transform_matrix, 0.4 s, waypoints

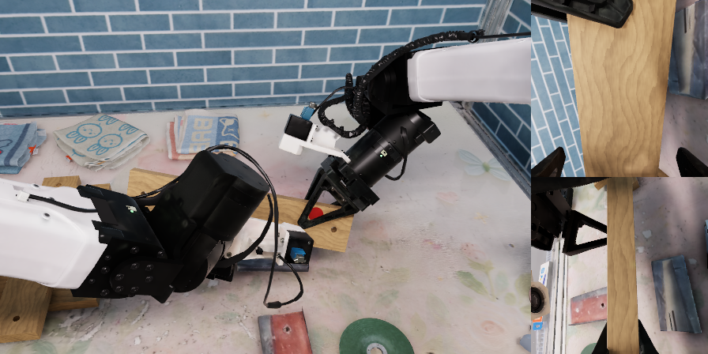R 290 -77 124, -32 71 -62, 87 -4 -49, 18. L 287 27 138, 83 -20 -52, -48 19 -85, 93. Camera -124 1 561, 75 -4 -66, -3 -100 3
right matrix: 0.374 0.872 -0.316 0.290 0.699 -0.041 0.714 -0.077 0.610 -0.488 -0.625 0.124; gripper: 0.018
left matrix: -0.264 -0.485 0.834 0.287 -0.963 0.187 -0.195 0.027 -0.061 -0.854 -0.516 0.138; gripper: 0.093

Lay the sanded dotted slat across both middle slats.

right matrix: 0.373 0.873 -0.315 0.290 0.698 -0.041 0.715 -0.077 0.611 -0.487 -0.625 0.124; gripper: 0.000
left matrix: -0.279 -0.488 0.827 0.293 -0.959 0.182 -0.216 0.022 -0.045 -0.853 -0.519 0.134; gripper: 0.094
